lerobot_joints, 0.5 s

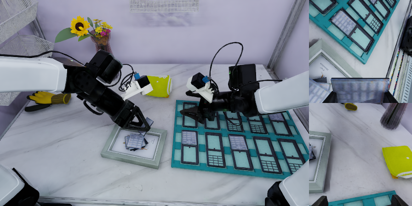R joints 12 88 36 16 -49 -45, 326 -108 120, 36 85 -39, 93 -29 24, 69. L joints -34 85 55 -33 39 7, 216 29 134, -7 -73 -68, -76 -41 51, 51. Camera -148 -32 558, 73 5 -68, 5 -100 -2
{"right_j1.pos": 11.6, "right_j2.pos": 87.9, "right_j3.pos": 35.9, "right_j4.pos": 16.0, "right_j5.pos": -49.2, "right_j6.pos": -44.5, "right_grip.pos": 73, "left_j1.pos": -33.6, "left_j2.pos": 85.2, "left_j3.pos": 55.2, "left_j4.pos": -33.1, "left_j5.pos": 39.5, "left_j6.pos": 7.5, "left_grip.pos": 54}

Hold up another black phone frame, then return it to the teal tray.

{"right_j1.pos": 8.5, "right_j2.pos": 86.9, "right_j3.pos": 47.7, "right_j4.pos": -12.4, "right_j5.pos": -35.3, "right_j6.pos": -36.3, "right_grip.pos": 74, "left_j1.pos": -50.9, "left_j2.pos": 86.5, "left_j3.pos": 66.8, "left_j4.pos": -56.2, "left_j5.pos": 13.2, "left_j6.pos": -0.9, "left_grip.pos": 49}
